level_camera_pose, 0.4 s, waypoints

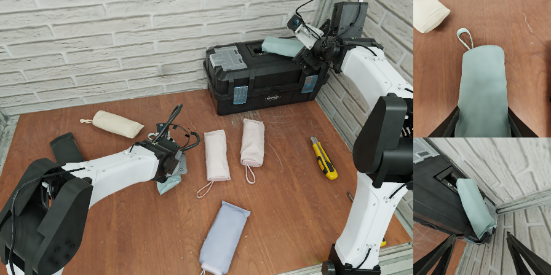R 306 439 701, -5 50 86, 63 -66 42, 88. L -118 670 434, -14 84 53, 98 4 20, 55. Camera 701, 0 78 63, 100 0 0
R577610425495550586563434542088 L471668358486584553598504520055

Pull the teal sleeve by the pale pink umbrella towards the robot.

L471668361485580558598502522015
